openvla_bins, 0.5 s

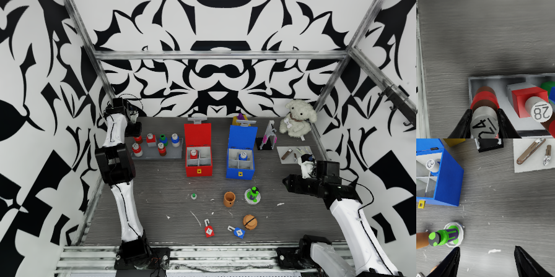R 344 179 826, -24 6 97, 96 14 23, 62. L -372 -23 1039, 0 30 96, 100 2 0, 27. Camera 892, 1 -63 -78

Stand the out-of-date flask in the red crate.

128 128 128 128 128 128 176 160 115 81 127 137 140 60
